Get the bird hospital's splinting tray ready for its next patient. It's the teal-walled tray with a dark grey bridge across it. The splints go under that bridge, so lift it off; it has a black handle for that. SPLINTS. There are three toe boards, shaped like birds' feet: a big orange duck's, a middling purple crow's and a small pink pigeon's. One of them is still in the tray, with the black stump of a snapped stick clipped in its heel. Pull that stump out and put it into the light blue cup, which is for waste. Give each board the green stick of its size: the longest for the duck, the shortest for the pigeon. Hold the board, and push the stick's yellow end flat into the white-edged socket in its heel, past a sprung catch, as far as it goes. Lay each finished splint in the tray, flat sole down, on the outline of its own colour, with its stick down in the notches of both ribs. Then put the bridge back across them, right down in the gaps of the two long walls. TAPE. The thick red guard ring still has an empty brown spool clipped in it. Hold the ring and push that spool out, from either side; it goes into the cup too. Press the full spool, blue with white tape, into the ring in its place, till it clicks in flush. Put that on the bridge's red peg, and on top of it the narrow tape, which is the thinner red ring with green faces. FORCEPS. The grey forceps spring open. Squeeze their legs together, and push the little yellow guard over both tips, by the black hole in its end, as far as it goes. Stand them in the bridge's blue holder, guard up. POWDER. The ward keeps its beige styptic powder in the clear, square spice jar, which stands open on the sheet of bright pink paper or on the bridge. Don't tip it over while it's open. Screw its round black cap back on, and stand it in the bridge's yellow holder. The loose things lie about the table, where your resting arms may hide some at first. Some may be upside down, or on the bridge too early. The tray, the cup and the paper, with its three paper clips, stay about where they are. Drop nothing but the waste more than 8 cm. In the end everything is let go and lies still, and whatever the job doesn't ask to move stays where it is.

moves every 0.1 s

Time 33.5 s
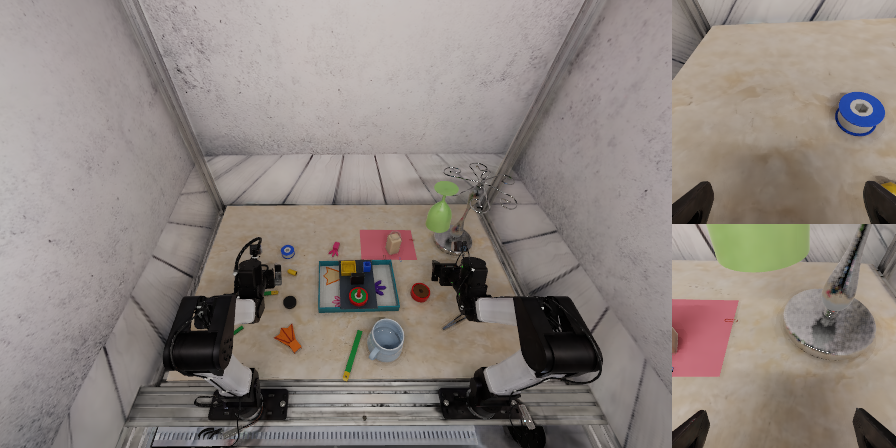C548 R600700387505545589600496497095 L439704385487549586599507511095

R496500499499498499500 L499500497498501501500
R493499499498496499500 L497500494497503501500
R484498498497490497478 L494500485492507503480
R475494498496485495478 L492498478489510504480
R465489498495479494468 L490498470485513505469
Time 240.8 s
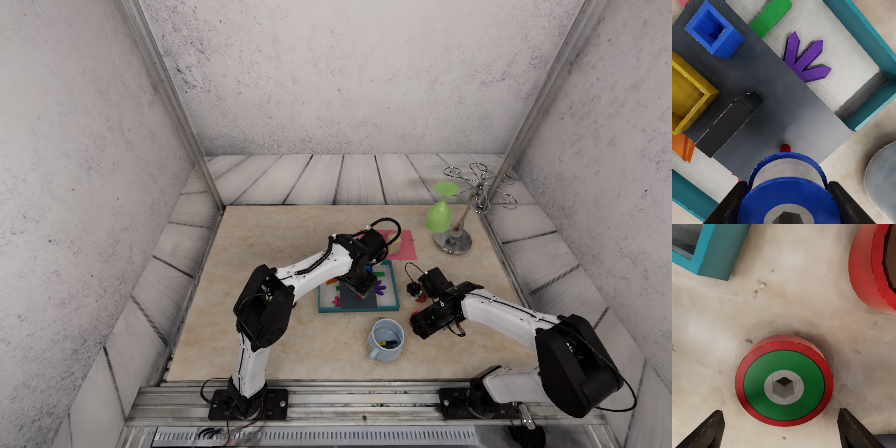C548 R573713339490598514586501551078 L522697360515598516572500431049

R503461532499499499511 L498503499
R505474541496499496509
R505485542493499495500
R504491540493498495500
R503492530496498497500
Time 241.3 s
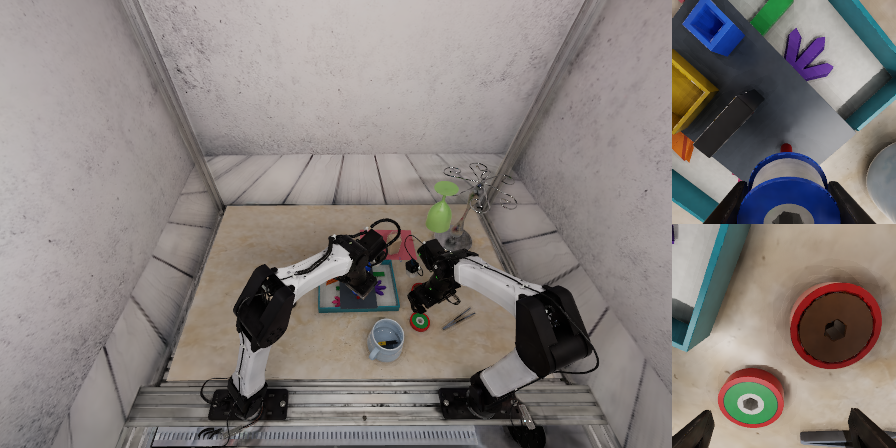C548 R574706353494600506587502550089 L522698360515598516572500431049

R504491527498498497500
R504491523499498497500
R503491526499498497500
R503492525
R504493522500499497500
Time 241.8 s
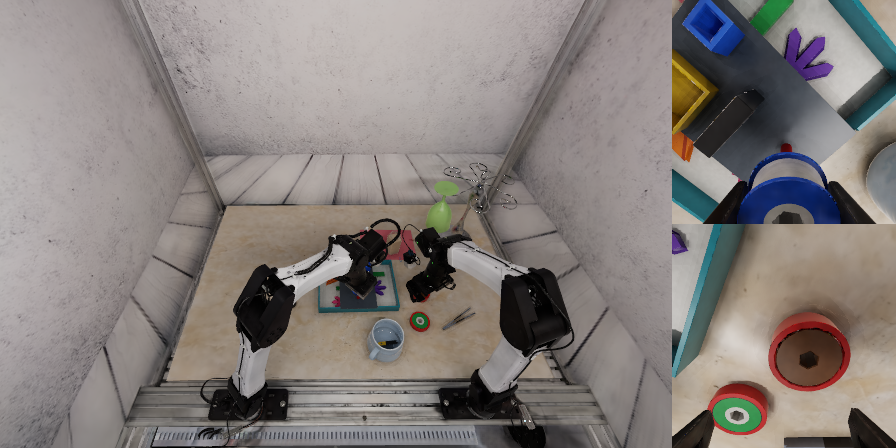C548 R574705360496600501586503551089 L522698360515598516572500431049

R504493519
R503494516
R503494516501500498500
R503494517
R503494519501500498500
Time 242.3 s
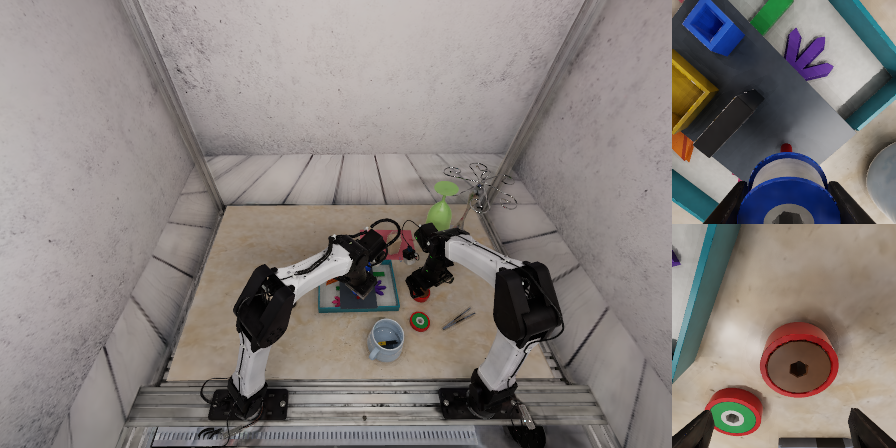C548 R575705363497600499586503551089 L522698360515598516572500431049

R503494517
R503494514502499498500
R503495511502499498500
R503495510503500498500
R502495511503500498500
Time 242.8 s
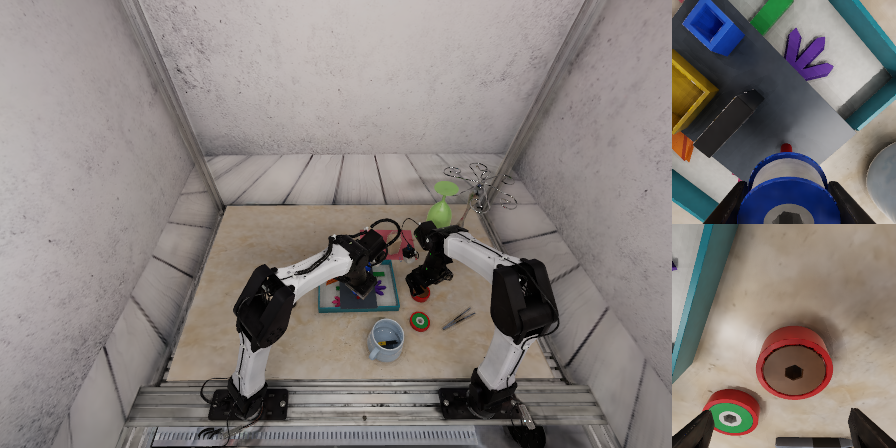C548 R575705364498600498586503551089 L522698360515598516572500431049

R502495512503500498500
R502496510503500499500
R502498506
R501499502
hold
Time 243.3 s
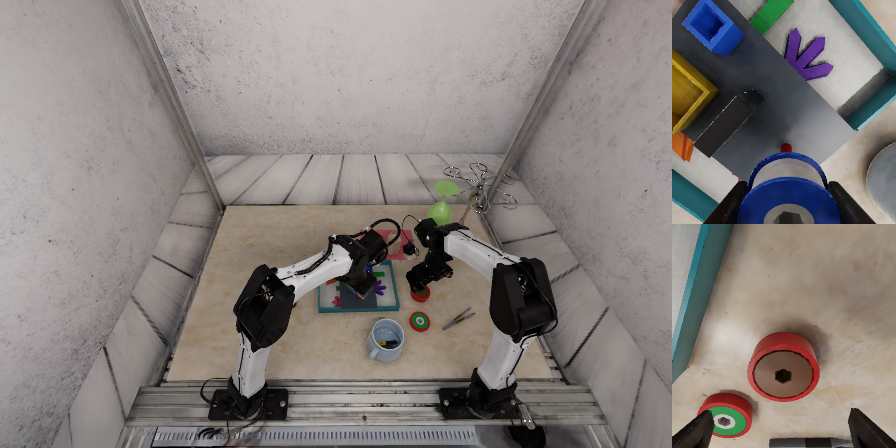C548 R576704367499600500586501551089 L522698360515598516572500431049

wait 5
L500502500
L500503499
L500506499499500501490
L501507500
L501506502499500501490
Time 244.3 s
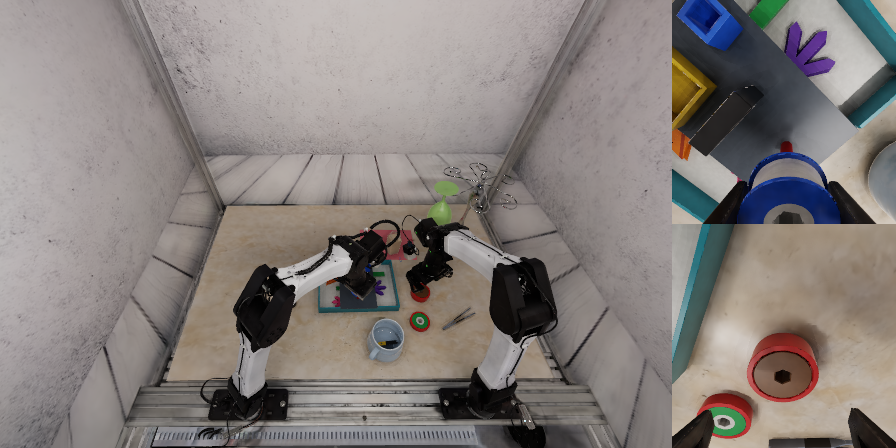C548 R576704367499600500586501551089 L521699359514598515572500431049

L501507502
L501509502
L502511501
L502514501
L502516502
L502516503
L502517502
L502518501500499501490
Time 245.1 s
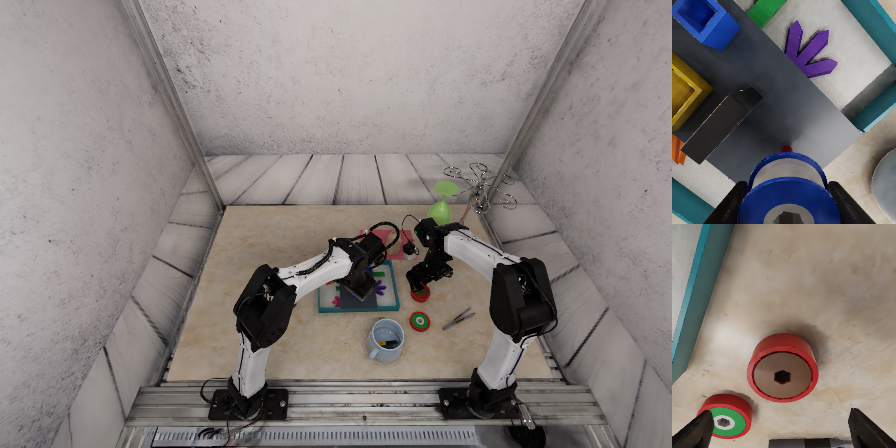C548 R576704367499600500586501551089 L522701359515598515572500431049

L501519501
L501519501
L501518501
L501518501
L501519501
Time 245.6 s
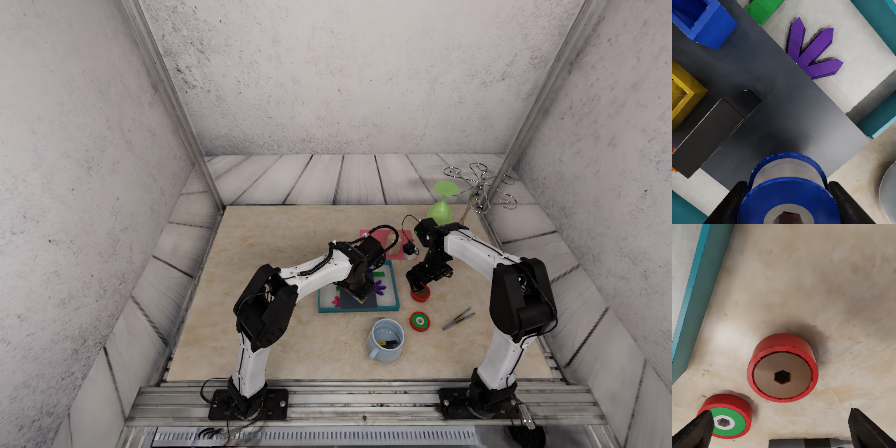C548 R576704367499600500586501551089 L522703359515598516572501431049

L501521501
L501521501
L501522501
L501523501
L500523501
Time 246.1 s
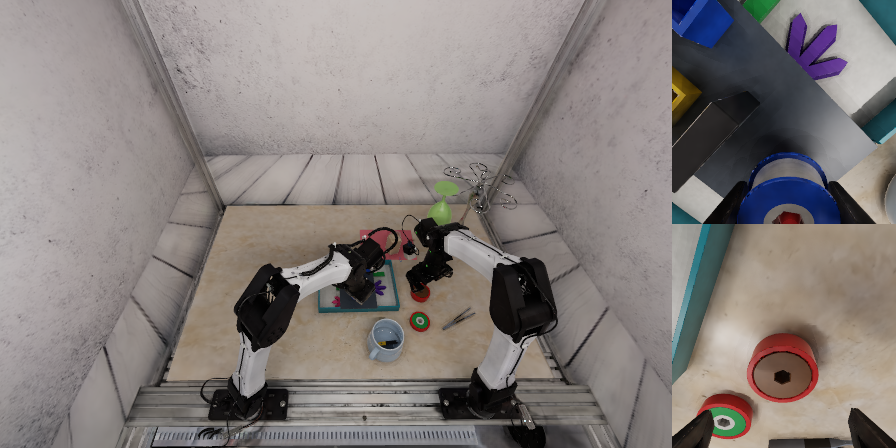C548 R576704367499600500586501551089 L522706359515597517572501431049

L500522501
L501521500
L500519500
L500517501
L500516501
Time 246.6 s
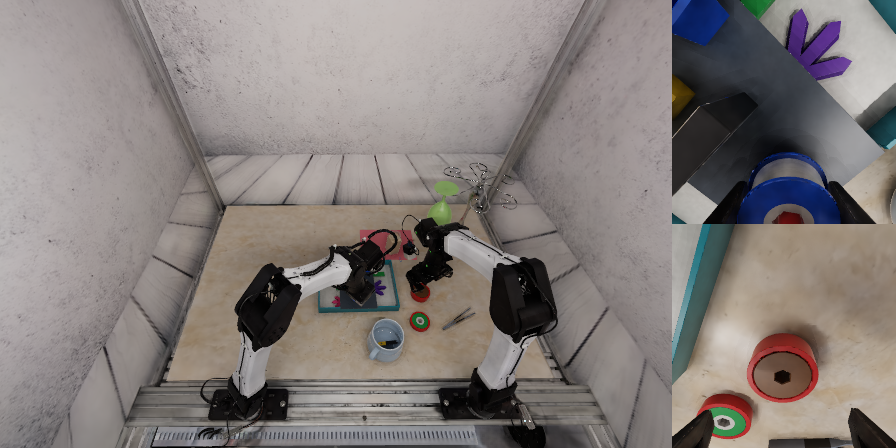C548 R576704367499600500586501551089 L522708359515597517572501431049

L500516500
L500515501
L500513500
L500507500
hold
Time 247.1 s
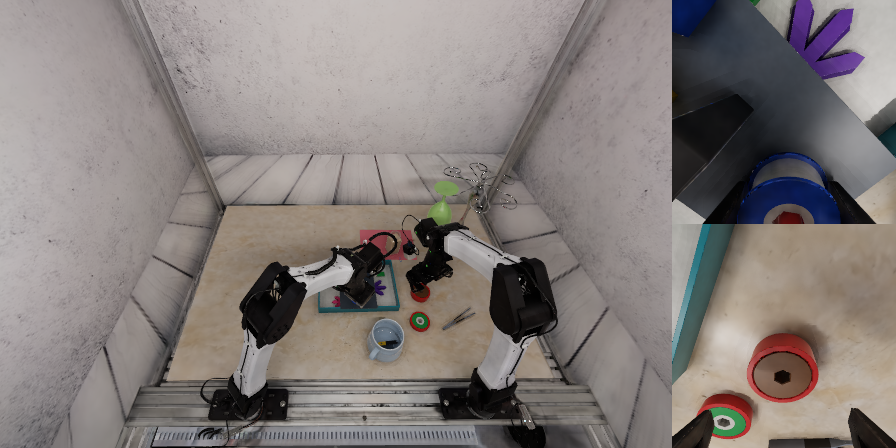C548 R576704367499600500586501551089 L522712359513598515573501431049

hold
hold
R500505500 L500500500501500500514
R500509500 L500500500500500500505
R500519499 L500500500500500500514
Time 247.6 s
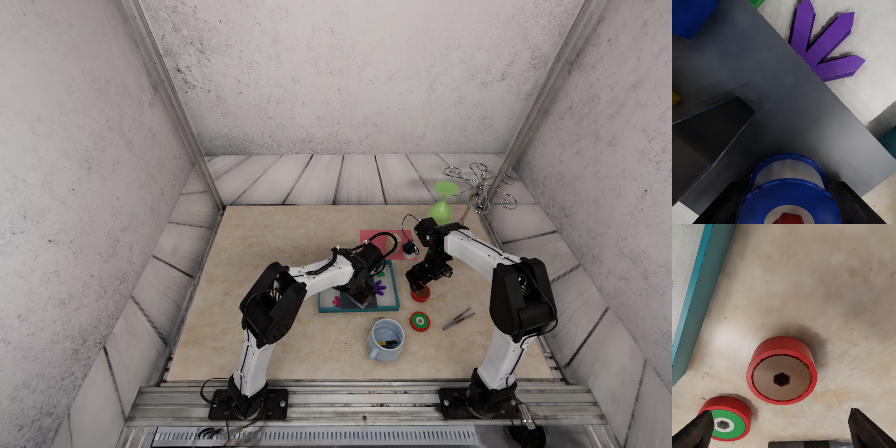C548 R576704368499600501586501551089 L522712360513598516573501432058

R501529497 L500500499500500500507
R502537495497500499500 L500498499500500499506
R501540495497500499500 L500497497
R501536497 L498487495
R500529497 L497478494
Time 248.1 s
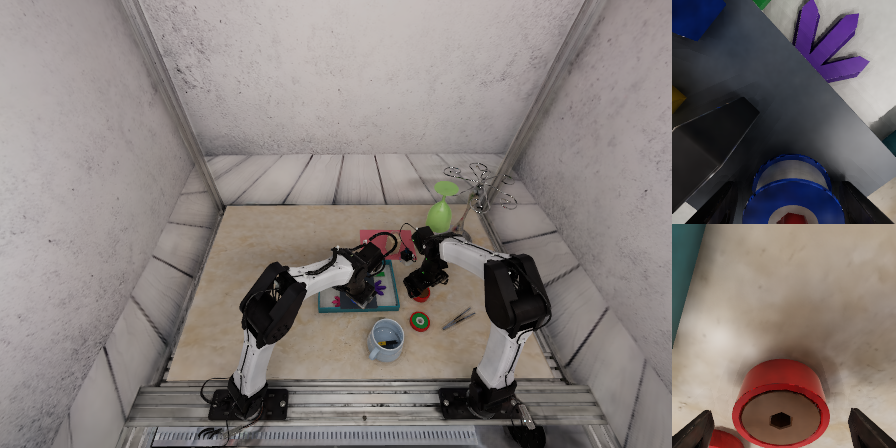C548 R576714368499600501586501551089 L521711360513598517573502432064

R501521498 L497477494
R501515496 L497471494
R502513495 L500466496
R502512493497500499500 L502463498502501496500
R502513491496500499500 L503463500502501496500
